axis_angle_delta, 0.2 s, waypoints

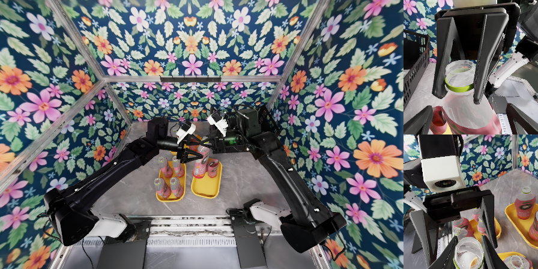R 244 -92 386, 23 92 -32, 86 -35 -38, 29. L 228 -73 356, -18 -96 -21, -94 11 31, 85. Camera -56 -50 803, 63 -7 -78, -11 -99 0

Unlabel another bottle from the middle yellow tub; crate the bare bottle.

right position: -0.1 -0.2 1.9; rotation: 0.40 -0.91 0.07 3.6; gripper: 0.0
left position: -0.3 -1.9 -0.9; rotation: 0.70 0.15 -0.70 0.4; gripper: 7.6
